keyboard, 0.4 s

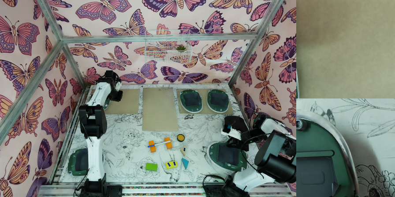R 423 807 336, -46 88 8, 39 12 91, 20. L -221 794 648, 6 95 31, 98 1 -22, 25. Camera 883, -1 77 63, 100 2 0

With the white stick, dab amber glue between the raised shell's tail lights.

R> a8 r4 k4 e8 j1 x20 L> d42 r2 s20 i1 e7 l2 x1
